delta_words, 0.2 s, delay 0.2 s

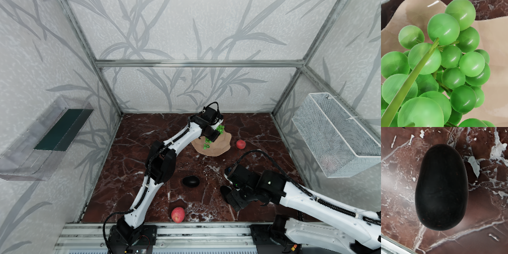R 208 689 182, -10 98 15, 84 1 55, 88. L 131 705 528, 39 84 38, 71 0 -71, 57. Camera 798, 0 77 64, 100 0 0

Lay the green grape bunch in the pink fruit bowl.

R left 5 up 5 away 11 tipaway 3 cw 2 tipleft 1 open 1 L right 1 up 6 away 2 tipaway 1 tipright 1 close 40
